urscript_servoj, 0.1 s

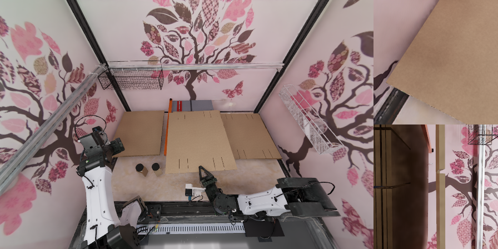R joints 89 86 23 61 68 -89, 159 -6 194, 93 36 -2, 1 2 100, 4. L joints 30 58 57 -40 2 1, 269 455 247, 67 35 -66, 46 -89 0, 75. Camera -58 63 800, 64 0 -77, -2 -100 -1
servoj([1.5604, 1.5024, 0.3978, 1.0633, 1.1796, -1.5510]) # right
rq_move(244) # right
servoj([0.5291, 1.0162, 0.9934, -0.7026, 0.0287, 0.0259]) # left
rq_move(46) # left

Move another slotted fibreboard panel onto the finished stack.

servoj([1.5247, 1.4761, 0.3949, 1.0319, 1.1209, -1.5627]) # right
rq_move(255) # right
